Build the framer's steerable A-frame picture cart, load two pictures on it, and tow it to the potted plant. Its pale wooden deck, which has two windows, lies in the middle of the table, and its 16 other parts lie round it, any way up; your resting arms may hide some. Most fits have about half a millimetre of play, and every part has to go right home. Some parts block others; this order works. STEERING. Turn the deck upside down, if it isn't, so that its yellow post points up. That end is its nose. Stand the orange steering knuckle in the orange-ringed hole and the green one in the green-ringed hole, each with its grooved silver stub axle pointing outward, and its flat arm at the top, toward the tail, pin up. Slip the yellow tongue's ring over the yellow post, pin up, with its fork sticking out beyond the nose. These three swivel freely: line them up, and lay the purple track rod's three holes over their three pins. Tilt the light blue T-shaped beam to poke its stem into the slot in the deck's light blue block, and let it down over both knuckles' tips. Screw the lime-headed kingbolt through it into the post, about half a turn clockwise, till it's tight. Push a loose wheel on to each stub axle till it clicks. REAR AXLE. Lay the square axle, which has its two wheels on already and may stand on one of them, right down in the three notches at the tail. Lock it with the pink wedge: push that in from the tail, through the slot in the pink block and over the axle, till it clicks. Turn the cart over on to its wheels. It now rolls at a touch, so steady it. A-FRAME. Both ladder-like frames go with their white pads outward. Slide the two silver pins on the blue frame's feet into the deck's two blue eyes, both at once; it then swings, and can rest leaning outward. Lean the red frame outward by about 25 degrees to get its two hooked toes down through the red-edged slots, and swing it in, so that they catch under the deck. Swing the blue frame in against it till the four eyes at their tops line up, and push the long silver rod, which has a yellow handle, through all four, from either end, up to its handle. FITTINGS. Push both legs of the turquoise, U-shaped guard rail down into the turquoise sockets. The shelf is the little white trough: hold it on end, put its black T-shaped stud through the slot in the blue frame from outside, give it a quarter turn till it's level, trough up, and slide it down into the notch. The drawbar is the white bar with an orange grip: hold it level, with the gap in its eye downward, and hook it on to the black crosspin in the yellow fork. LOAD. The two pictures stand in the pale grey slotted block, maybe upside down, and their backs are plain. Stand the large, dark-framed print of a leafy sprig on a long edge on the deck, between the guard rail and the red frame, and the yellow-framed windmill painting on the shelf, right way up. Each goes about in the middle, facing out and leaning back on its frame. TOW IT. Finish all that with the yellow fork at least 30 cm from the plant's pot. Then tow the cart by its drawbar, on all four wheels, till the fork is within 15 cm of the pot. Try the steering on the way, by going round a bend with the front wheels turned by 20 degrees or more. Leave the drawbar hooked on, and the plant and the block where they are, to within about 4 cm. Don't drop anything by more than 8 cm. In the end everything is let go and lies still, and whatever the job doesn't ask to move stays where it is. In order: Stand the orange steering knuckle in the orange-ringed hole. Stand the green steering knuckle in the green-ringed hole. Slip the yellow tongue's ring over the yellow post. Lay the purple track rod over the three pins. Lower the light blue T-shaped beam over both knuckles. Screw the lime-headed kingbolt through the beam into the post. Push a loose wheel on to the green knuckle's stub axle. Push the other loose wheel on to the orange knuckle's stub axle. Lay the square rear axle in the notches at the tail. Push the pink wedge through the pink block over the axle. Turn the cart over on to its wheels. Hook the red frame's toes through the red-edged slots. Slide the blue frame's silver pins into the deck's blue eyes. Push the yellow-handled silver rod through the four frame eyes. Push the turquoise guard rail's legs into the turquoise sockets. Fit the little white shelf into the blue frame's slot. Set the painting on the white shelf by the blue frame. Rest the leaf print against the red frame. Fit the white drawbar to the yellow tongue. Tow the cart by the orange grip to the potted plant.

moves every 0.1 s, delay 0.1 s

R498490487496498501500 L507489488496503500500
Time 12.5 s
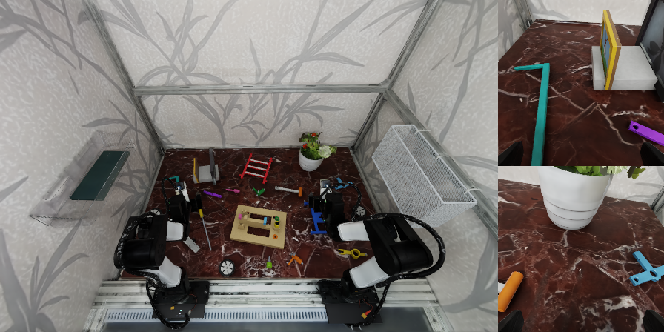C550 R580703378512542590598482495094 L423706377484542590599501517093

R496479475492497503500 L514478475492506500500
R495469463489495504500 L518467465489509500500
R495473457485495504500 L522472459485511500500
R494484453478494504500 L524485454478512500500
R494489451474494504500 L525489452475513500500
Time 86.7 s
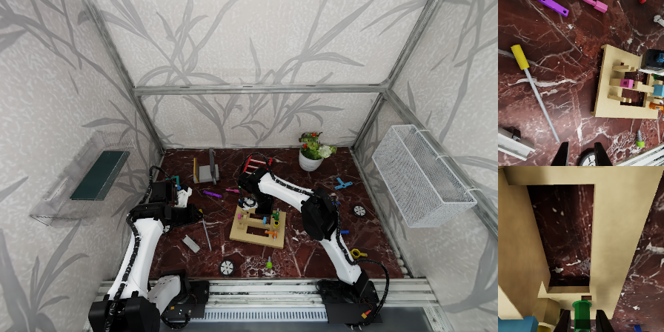C550 R517710353525597496521499598019 L448682338543583537589454500019

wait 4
R498490499
R496481499
R496472501501502501500
R500470501502505502500
R511473500505512504500
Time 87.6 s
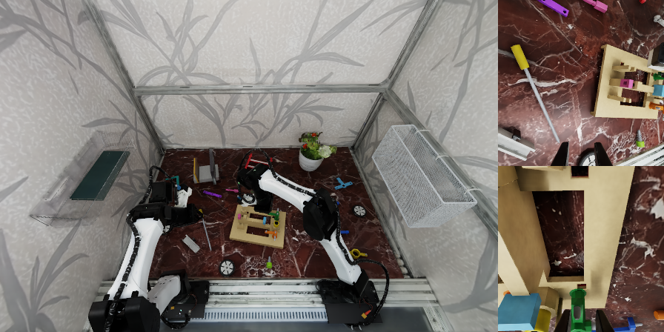C550 R516703355523597498522497598019 L448682338543583537589454500019

R519471501509519507500
R531461504512530508500
R535454510515539510500
R539457510514546509500
R542466505511549506500
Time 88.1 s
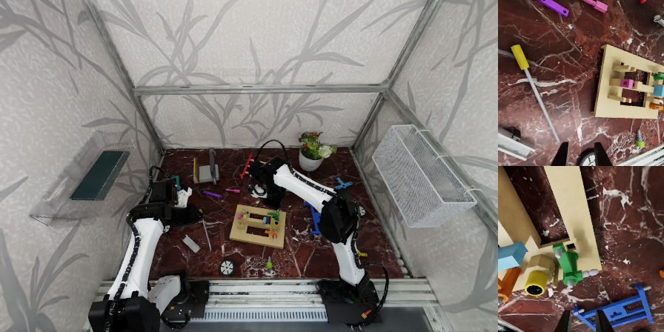C550 R529692356517598501554489584019 L448682338543583537589454500019

R542473499509550505500
R542477495507550504500
R542479490506549503509
R541481488506548502509
R541485485505548501508
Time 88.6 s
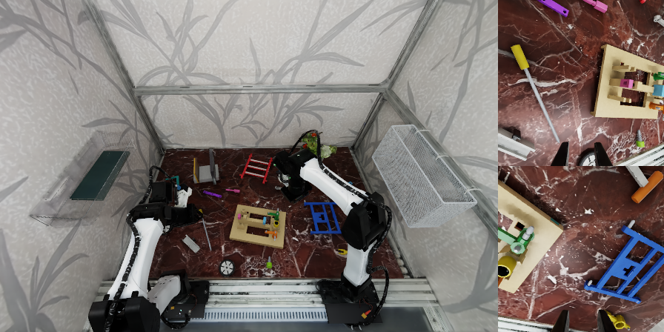C550 R547684355515599500592486537027 L448682338543583537589454500019

R541488482504549501500
R540492480504549500506
R539495478504549499505
R536499476505548499507
R535502476506549499505
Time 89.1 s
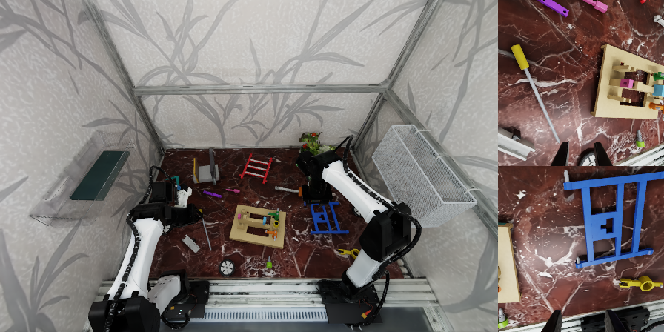C550 R562683349515599494598484485034 L448682338543583537589454500019

R533506475508549500506
R530509478510549500500
R528514478511548500507
R526516479512548500505
R524521479512548500506
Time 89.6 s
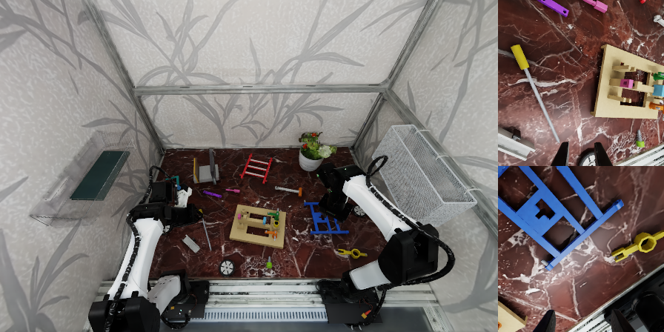C550 R577687336513599490572483432044 L448682338543583537589454500019

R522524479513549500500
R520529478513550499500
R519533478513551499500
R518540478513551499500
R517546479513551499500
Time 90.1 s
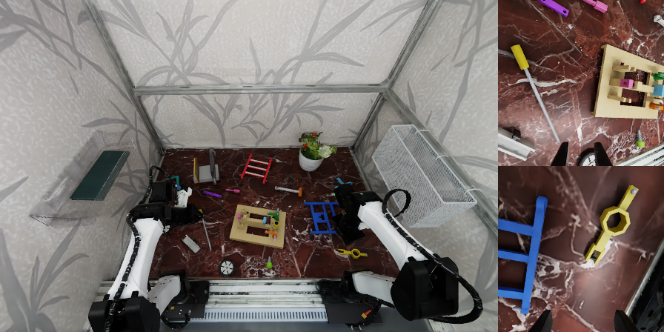C550 R588702320510599492513490401048 L448682338543583537589454500019

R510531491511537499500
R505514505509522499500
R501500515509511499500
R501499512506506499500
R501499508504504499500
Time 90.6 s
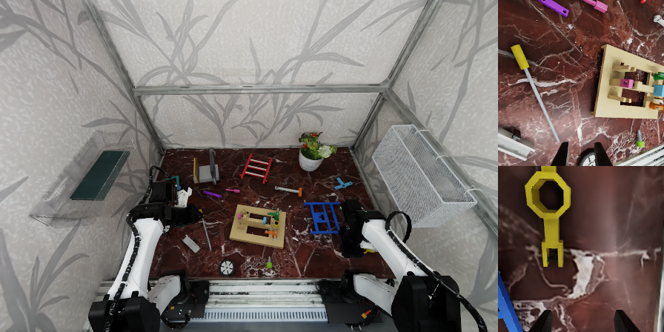C550 R591710316509600496483497401048 L448682338543583537589454500019

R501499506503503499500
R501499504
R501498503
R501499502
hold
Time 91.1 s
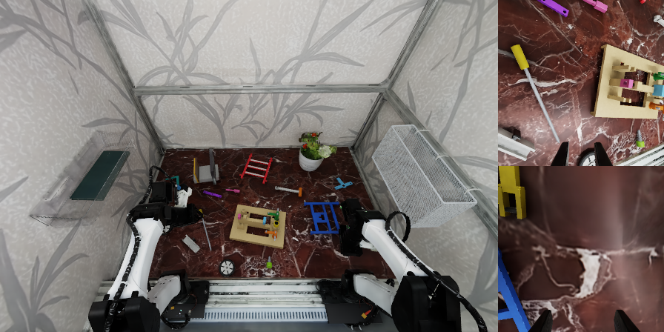C550 R591710317509600497480499402048 L448682338543583537589454500019

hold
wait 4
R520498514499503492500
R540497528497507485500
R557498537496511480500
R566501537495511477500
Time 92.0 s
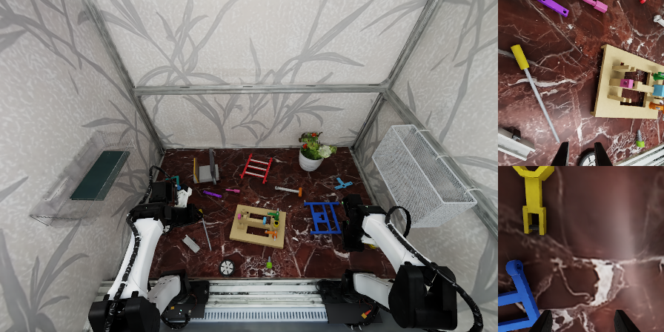C550 R600709324519598493472498404048 L448682338543583537589454500019

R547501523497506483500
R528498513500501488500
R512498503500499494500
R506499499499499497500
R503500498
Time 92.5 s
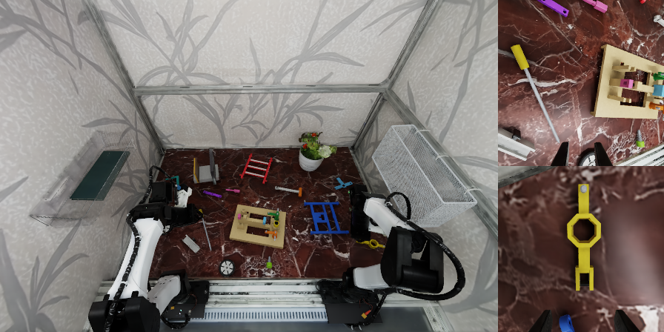C550 R611709330532594489466501406048 L448682338543583537589454500019

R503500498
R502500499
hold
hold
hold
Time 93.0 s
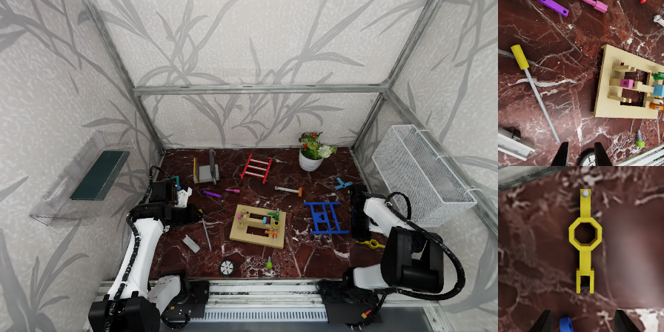C550 R612709330533594489467501406048 L448682338543583537589454500019

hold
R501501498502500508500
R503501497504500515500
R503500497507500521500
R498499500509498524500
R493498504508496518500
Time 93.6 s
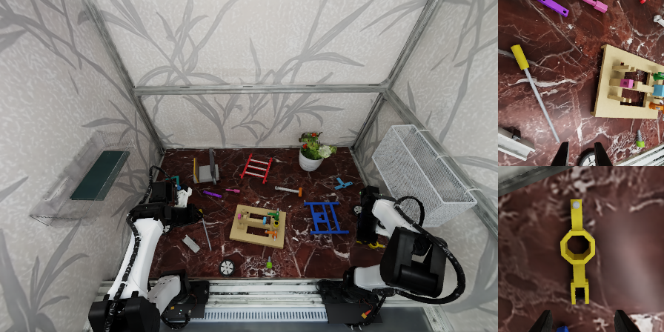C550 R616710326519598490463498407048 L448682338543583537589454500019

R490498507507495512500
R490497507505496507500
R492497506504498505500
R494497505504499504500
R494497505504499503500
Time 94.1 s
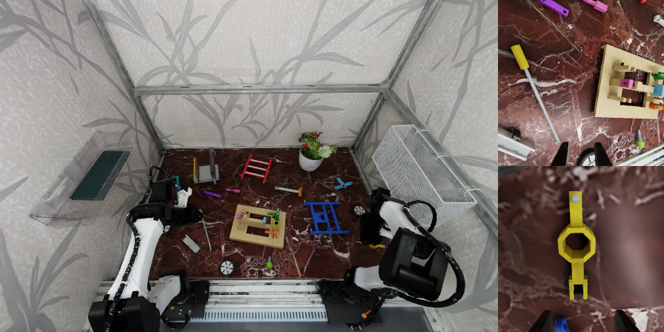C550 R615710327511599493466498406048 L448682338543583537589454500019

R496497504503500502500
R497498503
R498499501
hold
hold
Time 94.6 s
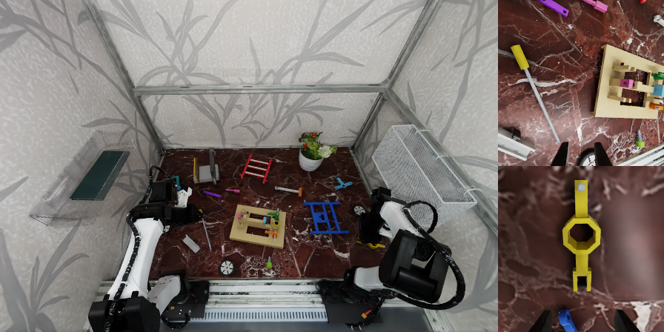C550 R614709328509600496466500406048 L448682338543583537589454500019

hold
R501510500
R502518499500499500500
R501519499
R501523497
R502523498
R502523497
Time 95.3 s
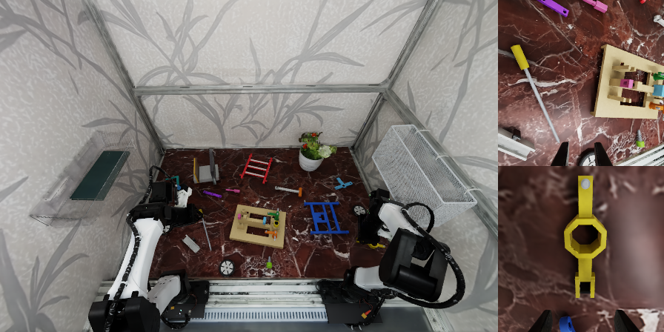C550 R614713329509600498467501406048 L448682338543583537589454500019

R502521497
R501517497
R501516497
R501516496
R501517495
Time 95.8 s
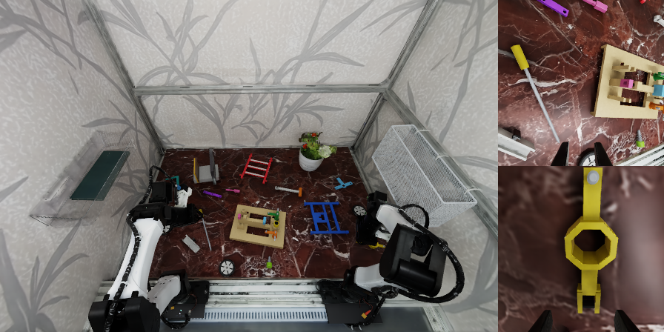C550 R614717329510600499467502406048 L448682338543583537589454500019

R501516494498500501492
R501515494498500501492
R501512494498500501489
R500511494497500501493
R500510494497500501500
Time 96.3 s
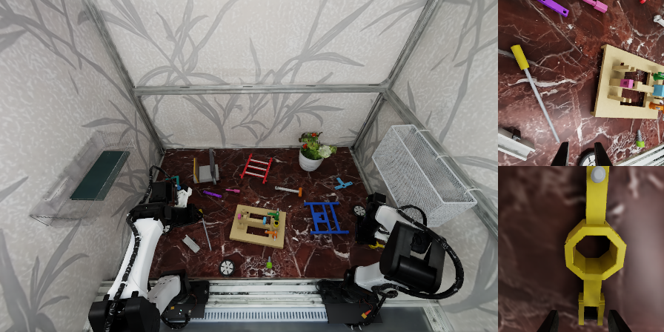C550 R614719330510600499467502406037 L448682338543583537589454500019

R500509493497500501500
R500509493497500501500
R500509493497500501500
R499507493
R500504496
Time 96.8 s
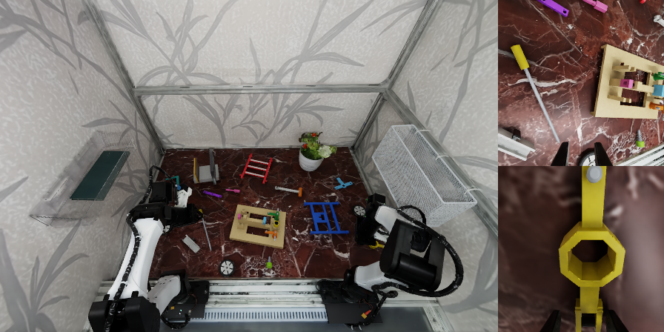C550 R614721329509600497467501406035 L448682338543583537589454500019

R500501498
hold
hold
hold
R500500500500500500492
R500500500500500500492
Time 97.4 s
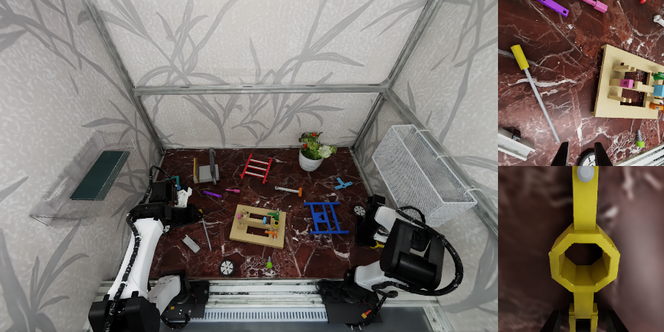C550 R614722328509600497467500405031 L448682338543583537589454500019

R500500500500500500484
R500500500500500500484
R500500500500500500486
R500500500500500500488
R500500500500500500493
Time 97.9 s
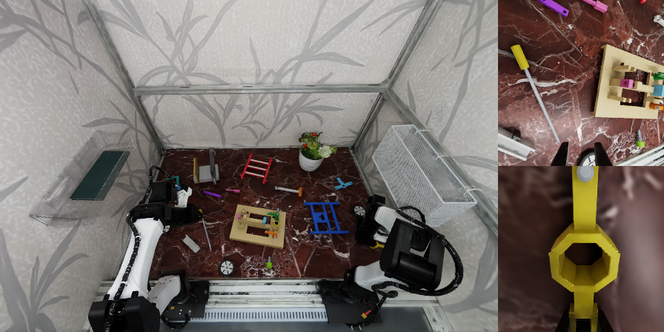C550 R614722328509600497467500405018 L448682338543583537589454500019

R500500500500500500493
R500500500500500500493
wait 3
R499485500500499500490
R498470500500497500490
R489461502499486501490
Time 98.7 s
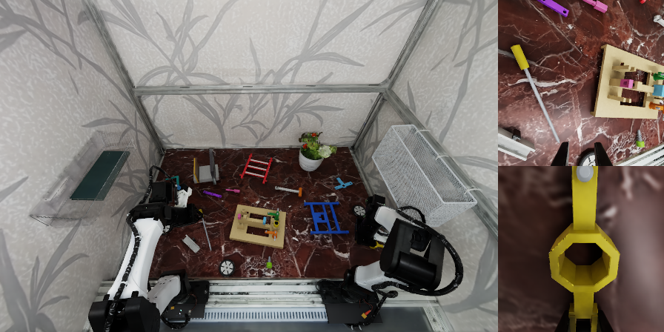C550 R614721328508600496468499405018 L448682338543583537589454500019

R480458506500475501490
R469464504498463502490
R462469501496456503490
R460472501495452503490
R460472503496451503490
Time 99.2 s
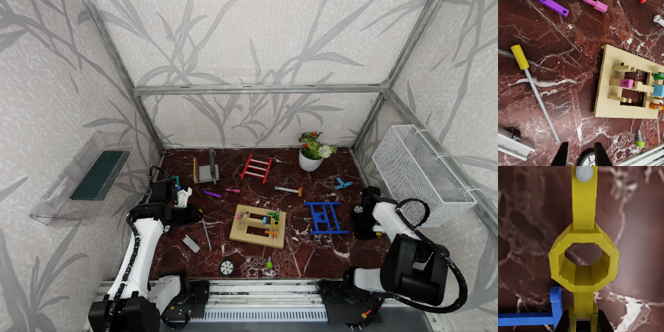C550 R604708330509600498510497401018 L448682338543583537589454500019

R460473504497450503490
R461474504498450503490
R461476504498450503490
R460477504498450503490
R460478505498449503490
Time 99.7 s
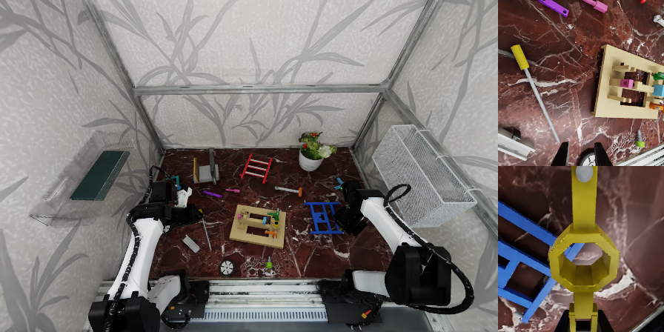C550 R590702333508600498563494423018 L448682338543583537589454500019

R460480505498449503490
R460483505498449502490
R460485504497449502490
R460486505498450502490
R460487506498450503490
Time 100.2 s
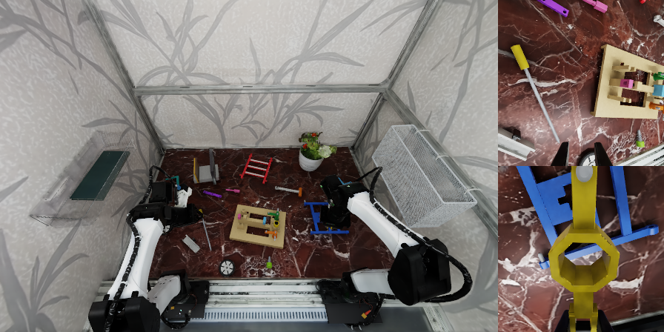C550 R574696334507600500597493478018 L448682338543583537589454500019

R460489505498449503490
R459490505498449503490
R458491505498448503490
R458492505498448503490
R458494505498448503490
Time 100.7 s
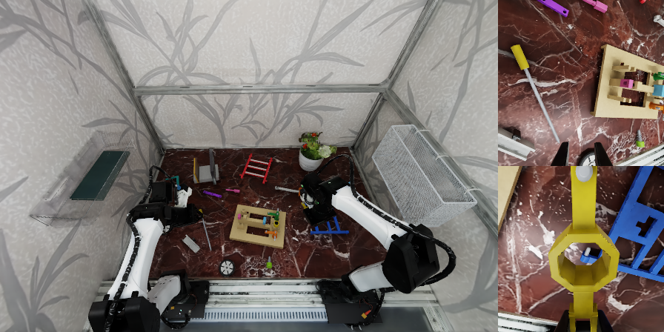C550 R558694337506600501589494546018 L448682338543583537589454500019

R458495505498448504490
R457498505498448504490
R456499505498447504490
R459506504499453504490
R463512505499458505490
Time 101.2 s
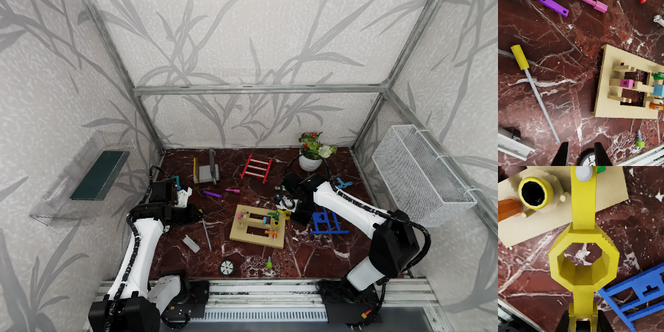C550 R545696338506600500549497587018 L448682338543583537589454500019

R474516504500472505490
R481518504500483505490
R487512501501491505490
R489507499500495504490
R490502498500497504490
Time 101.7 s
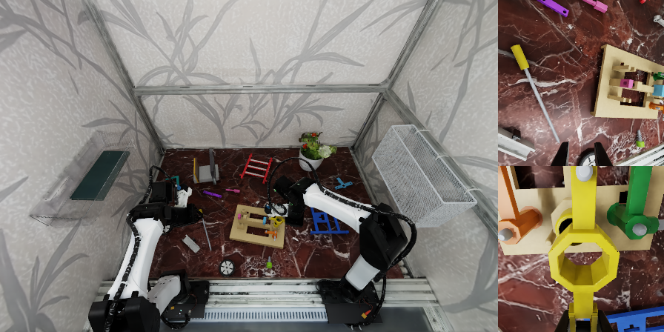C550 R540702339505600501523498597018 L448682338543583537589454500019

R490500498499498504490
R491500497499498503490
R492500496498498503490
R493500497498499503490
R495500498
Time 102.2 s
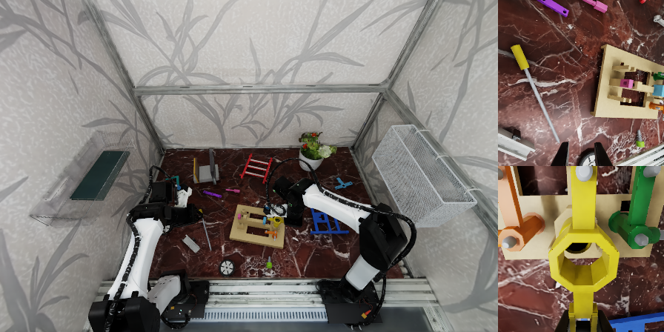C550 R538702339503600501521498598018 L448682338543583537589454500019

R497499499
hold
hold
hold
hold
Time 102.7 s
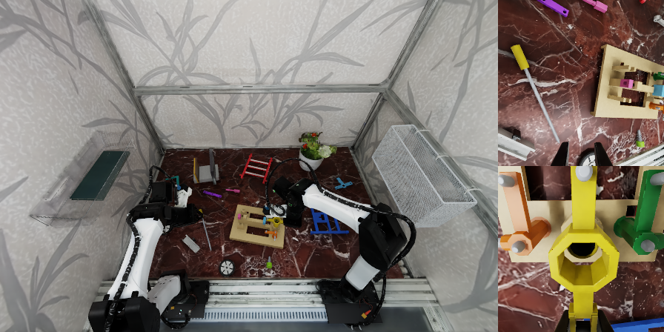C550 R538702339501600500521500598018 L448682338543583537589454500019

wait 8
R502502500
R502504499
R503505499
R503507498499500500490
R503507498
R504507498
R504506498
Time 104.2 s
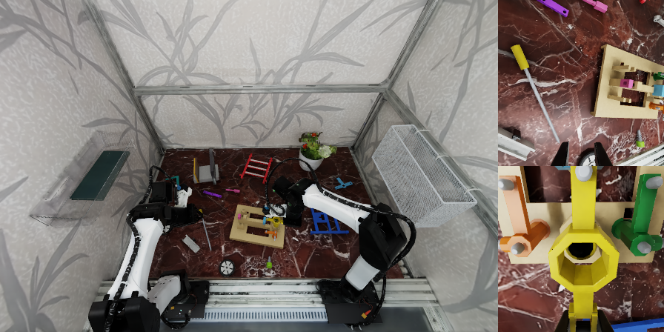C550 R537702339501600500521500598018 L448682338543583537589454500019

R504506498
R503506498
R504506498
R503504498
R501502499
hold
